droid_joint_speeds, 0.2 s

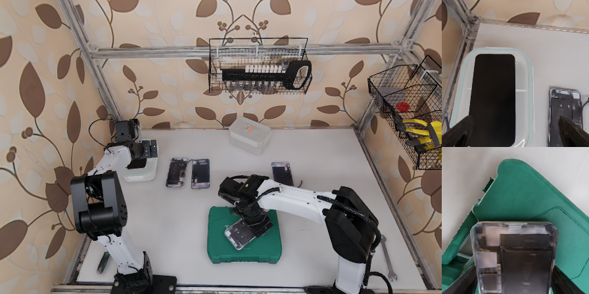R joints 58 106 79 -65 9 107, 200 -36 74, 13 -10 -99, -75 -66 -3, 77. L joints 14 99 72 -23 3 2, 453 405 139, 65 11 -75, 17 -99 0, 90. Camera -176 18 893, 66 7 -75, 7 -100 -4

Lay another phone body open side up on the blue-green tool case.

[0.01, 0.02, -0.04, -0.07, 0.01, 0.00, 0.40, 0.00, 0.00, 0.00, 0.00, 0.00, 0.00, 0.00]
